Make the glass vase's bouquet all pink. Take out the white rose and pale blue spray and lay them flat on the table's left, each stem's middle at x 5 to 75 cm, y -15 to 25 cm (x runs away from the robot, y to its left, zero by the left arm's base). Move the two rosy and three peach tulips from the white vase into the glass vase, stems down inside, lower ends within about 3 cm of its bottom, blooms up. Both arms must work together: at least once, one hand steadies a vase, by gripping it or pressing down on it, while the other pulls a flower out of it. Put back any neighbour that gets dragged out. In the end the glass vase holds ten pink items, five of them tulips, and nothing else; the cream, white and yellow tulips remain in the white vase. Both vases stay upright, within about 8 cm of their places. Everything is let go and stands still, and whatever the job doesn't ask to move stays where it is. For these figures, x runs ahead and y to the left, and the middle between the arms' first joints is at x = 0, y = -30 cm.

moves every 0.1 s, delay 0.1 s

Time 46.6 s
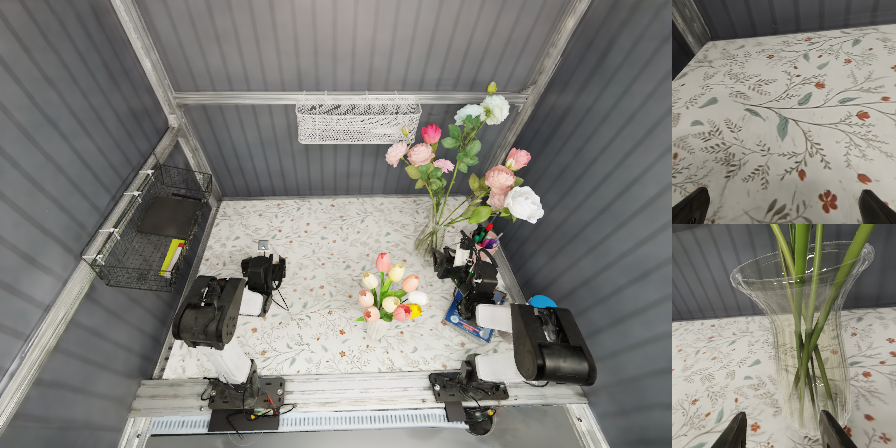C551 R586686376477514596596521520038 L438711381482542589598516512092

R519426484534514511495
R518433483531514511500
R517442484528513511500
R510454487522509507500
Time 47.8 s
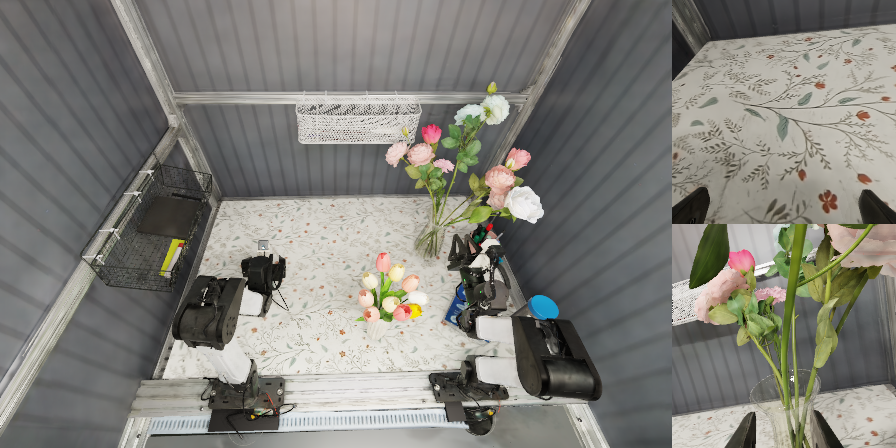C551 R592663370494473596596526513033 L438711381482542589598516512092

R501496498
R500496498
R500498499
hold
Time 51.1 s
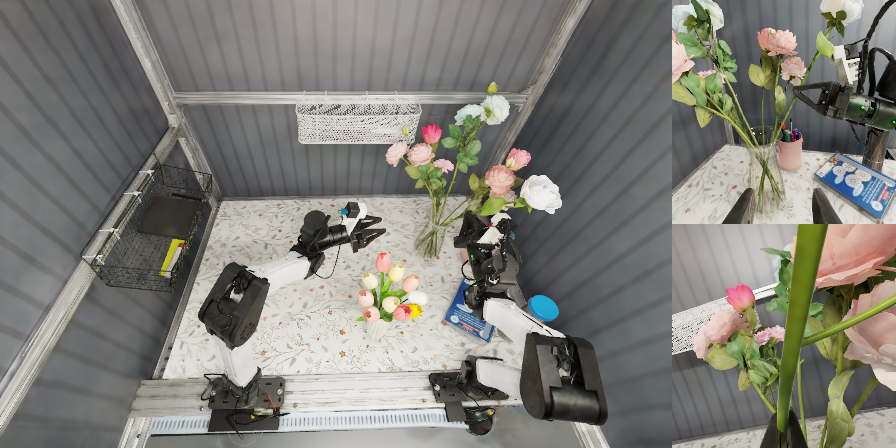C551 R595644377494472596594530514002 L534651369597490520521506402034

R506473488496497501499 L503496499
R505470486496497502499 L502497500
R506468485495497502499
R506467484495497502499
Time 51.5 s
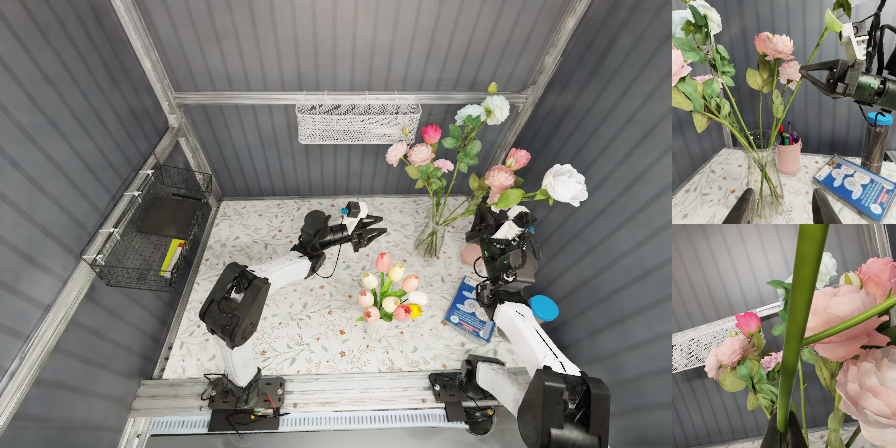C551 R597631373494471595594531515002 L534649368598489519520507402034

R507464483495497501499
R506463481495496501499
R507459480496497501499
R507455478497497501499
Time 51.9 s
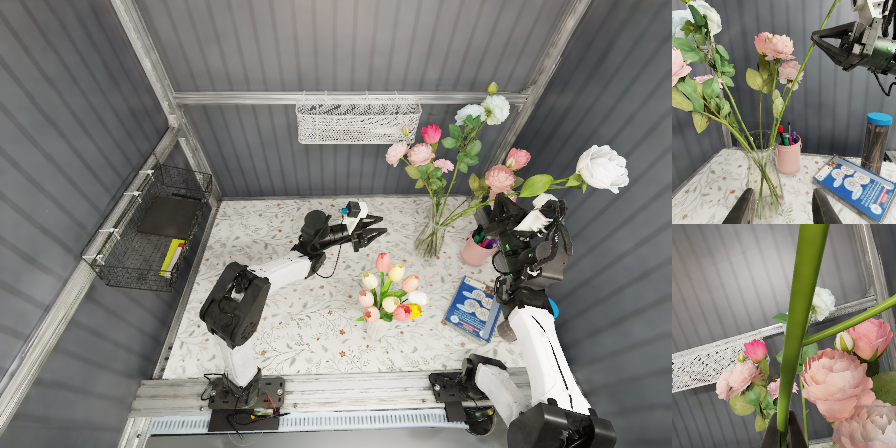C551 R601615367494469595594531516002 L534649368598489519519507402034

R506459481500499500499
R506465483502501498499
R502484490
R501495495
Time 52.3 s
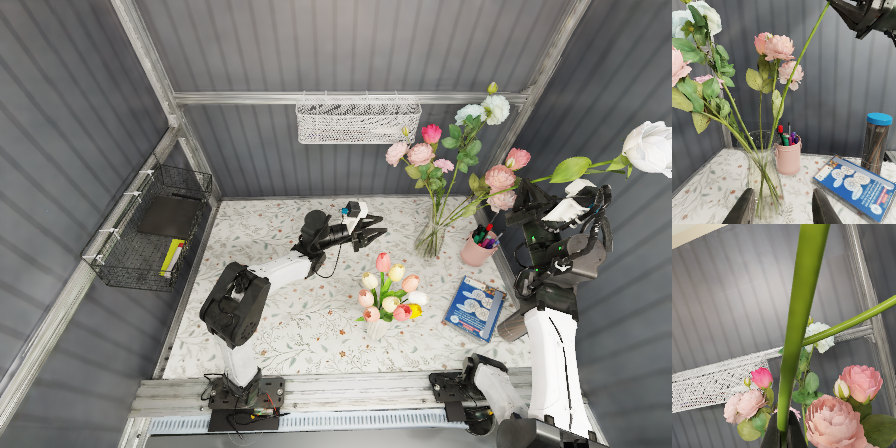C551 R604600362495465594595528515002 L534649368598489519519507402034

R499501498
R499501497
R499499497
R499499497
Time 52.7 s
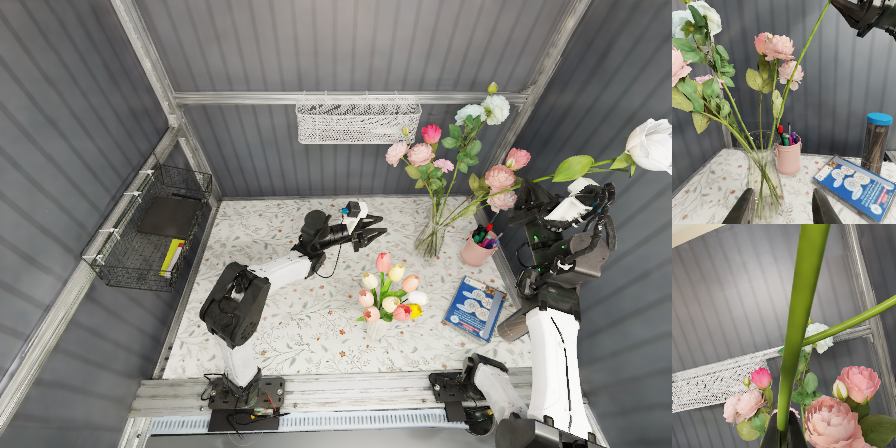C551 R604601362495467594594529515002 L534649368598489519519507402034

R499498496
R499497496
R499497497
R499498499
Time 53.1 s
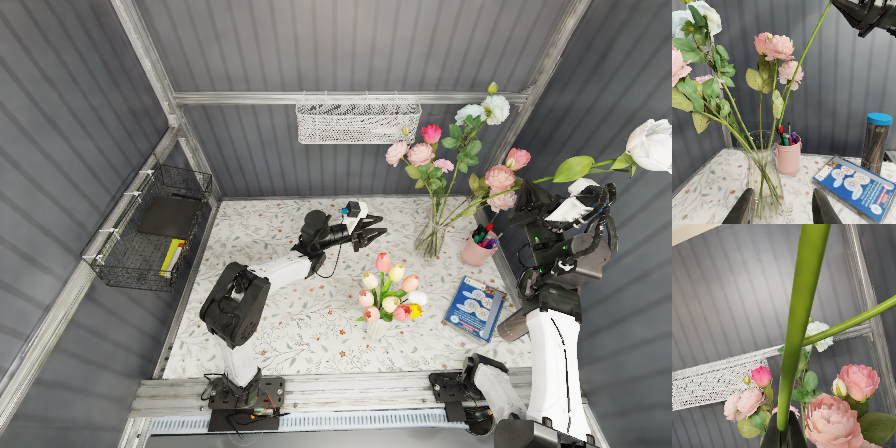C551 R604601361494467594595528516002 L534649368598489519519507402034

hold
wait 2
R495505501497499501499
R491509502494499502499
R476511502492496500499
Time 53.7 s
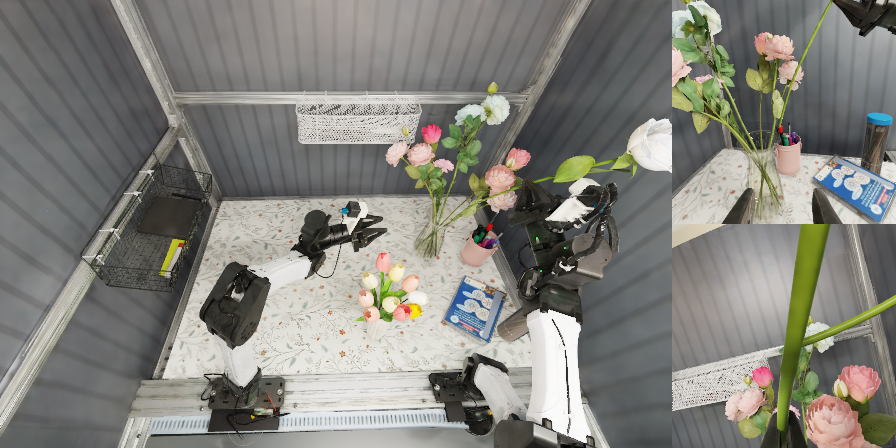C551 R603602361494469595594530516002 L534649368598489519519507402034

R463511501492493498499
R455520506492492493499
R453529512492493489499
R450541519491494487499
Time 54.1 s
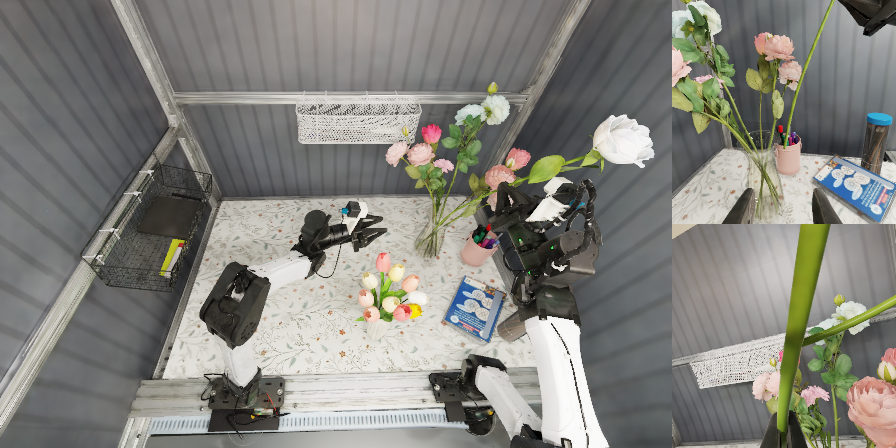C551 R586604361479475595592527528002 L534649368598489519519507402034

R448551524489494486499
R445556526487494486499
R444558529486494486499
R443556525487494486499
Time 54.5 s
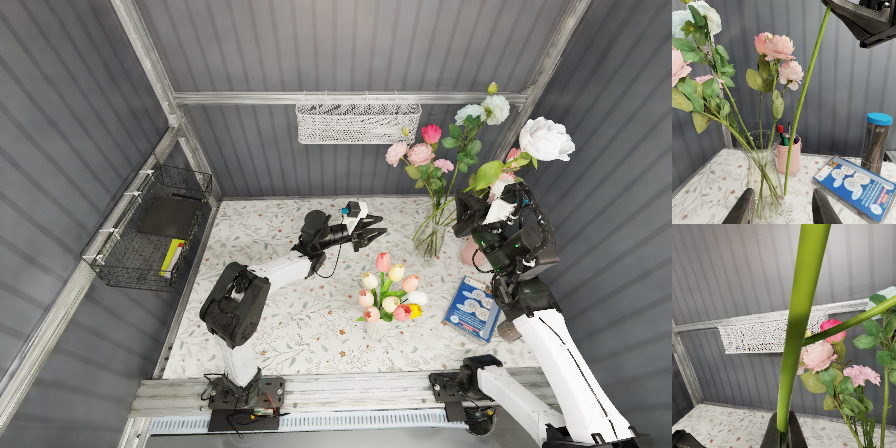C551 R568614365465485592590520538002 L534649368598489519519507402034

R443553521488493487499
R455542514491494490499
R466530508494495494499
R483515505497498496499
